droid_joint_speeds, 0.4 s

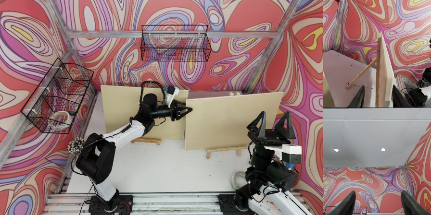R joints 24 34 23 75 10 -21, 154 -277 489, 46 -1 89, -1 -100 -1, 69. L joints -33 98 67 32 50 -26, 338 -59 306, 14 -99 2, -90 -12 43, 38. Camera -130 62 879, 64 0 -77, -1 -100 -1

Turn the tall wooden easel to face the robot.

[0.00, 0.00, 0.00, 0.00, 0.00, 0.00, 0.25, 0.09, -0.53, -0.38, -0.17, -0.19, 0.02, 0.47]
